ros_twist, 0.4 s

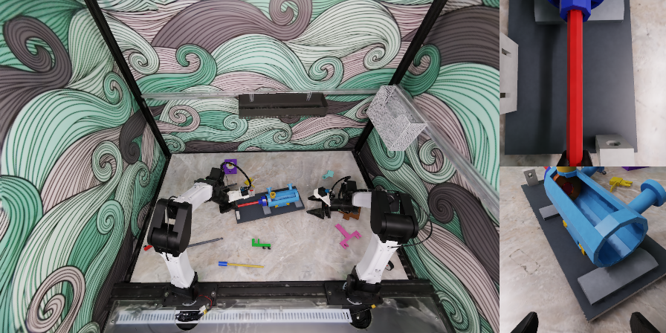R 349 -205 53, 22 88 -41, 96 -26 -5, 69. L 345 142 61, 10 -50 -86, -98 -20 0, 10. Camera -114 61 905, 64 1 -77, -1 -100 -2

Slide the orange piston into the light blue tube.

right_twist: {linear: {x: 0.000, y: 0.000, z: 0.000}, angular: {x: 0.00, y: 0.00, z: 0.00}}
right_gripper: {position: 0.070}
left_twist: {linear: {x: 0.009, y: -0.058, z: -0.002}, angular: {x: 0.00, y: 0.00, z: 0.00}}
left_gripper: {position: 0.000}
